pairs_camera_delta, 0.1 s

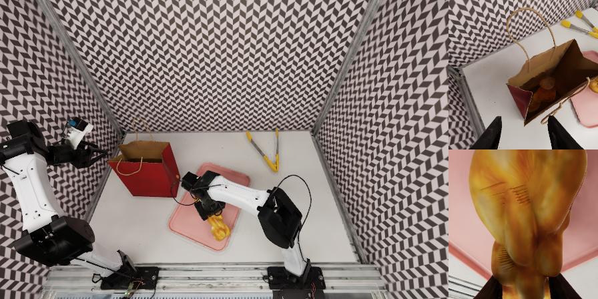R -53 257 825, 1 61 79, 85 -43 31, 50. L -438 2 708, 42 -12 90, 84 41 -34, 49. Camera 878, -2 -63 -78

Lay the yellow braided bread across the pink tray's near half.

R: position x=-18 y=+7 z=+0 rotation rx=-1.3 ry=-9.5 rz=-12.3 grip=-4 | L: position x=+0 y=+0 z=+0 rotation rx=-0.1 ry=+0.1 rz=+0.0 grip=+1
